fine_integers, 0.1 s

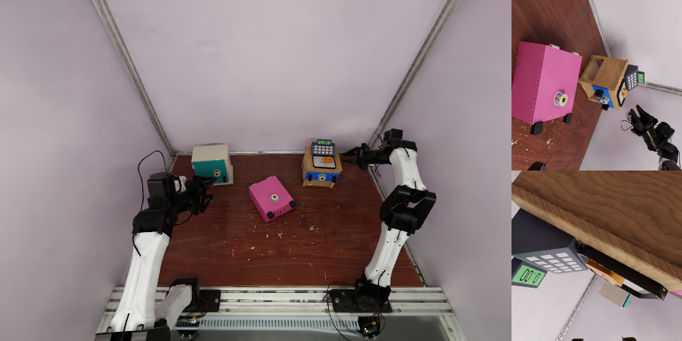R 512 -327 212, 47 71 -53, -85 18 -50, 21. L 290 222 296, 70 -56 -45, 37 -26 89, 69. Camera -112 59 873, 64 1 -77, 0 -100 -2
51186,-32681,21205,-15509,14754,2088,2093,29016,22153,29603,18621,9302,5409,6935

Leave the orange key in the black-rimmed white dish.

51186,-32695,21319,-15485,14701,2108,2135,29023,22160,29609,18620,9309,5430,7026
